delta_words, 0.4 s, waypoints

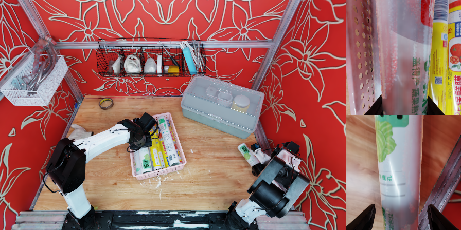R 424 839 355, 1 96 26, 91 -12 39, 70. L -159 789 470, -3 94 33, 97 -5 23, 48. Camera 874, 0 77 64, 100 1 0

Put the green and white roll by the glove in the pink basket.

R right 1 down 16 away 3 tipaway 1 close 37 L left 8 down 22 away 5 tipnear 6 ccw 2 open 13
